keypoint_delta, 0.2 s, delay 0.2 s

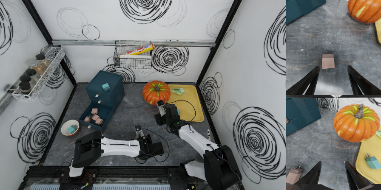R 111 755 458, -35 65 68, 89 1 45, 60. L -5 816 322, -8 68 73, 96 -14 23, 68. Camera 887, 1 77 64, 100 -1 0

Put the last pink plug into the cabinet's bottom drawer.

R500501499496500496504500500 L495548522467512502460484488
